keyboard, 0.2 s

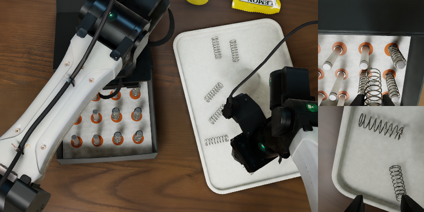R 248 783 109, -14 99 -4, 85 14 51, 29. L 5 728 234, 3 100 5, 100 -4 9, 14. Camera 872, 10 96 24, 99 -11 0

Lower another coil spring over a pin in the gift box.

R> d5 f16 s3 q6 l2 L> w1 x14
